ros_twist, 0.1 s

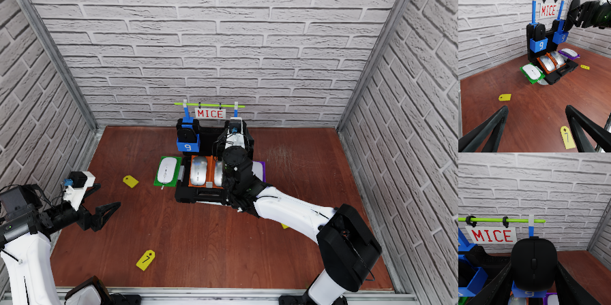R 423 -74 314, 100 -7 -1, -7 -100 3, 56. L 239 292 244, 72 -57 -40, -62 -78 0, 91. Camera -119 -43 881, 63 -1 -77, 0 -100 2

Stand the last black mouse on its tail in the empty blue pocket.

right_twist: {linear: {x: 0.017, y: -0.005, z: -0.010}, angular: {x: 0.00, y: 0.04, z: -0.01}}
right_gripper: {position: 0.050}
left_twist: {linear: {x: 0.000, y: 0.000, z: 0.000}, angular: {x: 0.00, y: 0.00, z: 0.00}}
left_gripper: {position: 0.092}
